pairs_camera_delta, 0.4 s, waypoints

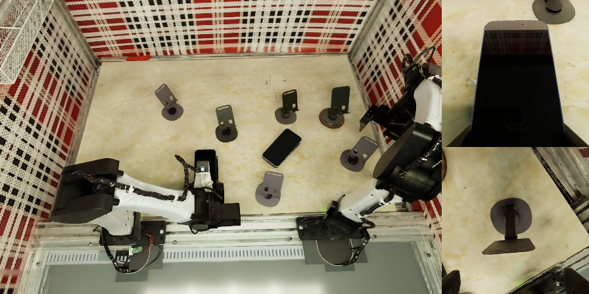R 477 -30 774, 1 48 88, 74 58 -33, 93. L -50 119 813, -1 -36 93, 100 -1 0, 71. Camera 829, -2 -47 -88

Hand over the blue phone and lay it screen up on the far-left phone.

R: position x=-4 y=+20 z=+41 rotation rx=+1.2 ry=-2.0 rz=-4.4 grip=+1 | L: position x=+0 y=+11 z=+20 rotation rx=+0.0 ry=+0.2 rz=+0.5 grip=-41
